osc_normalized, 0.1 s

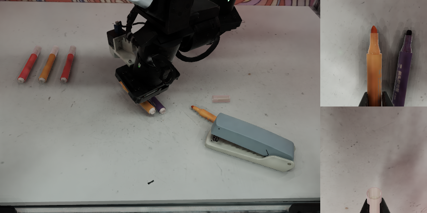R 394 -122 85, 23 4 -97, 95 22 24, 14. L 255 30 32, 28 21 -94, 61 -79 0, 14. Camera -142 9 411, 70 -4 -71, -2 -100 3

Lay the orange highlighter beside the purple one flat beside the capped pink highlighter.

[0.000, 0.000, 0.000, 0.000, 0.000, 0.000, 1.00, 0.009, 0.008, 0.014, -0.033, -0.023, -0.108, 1.00]
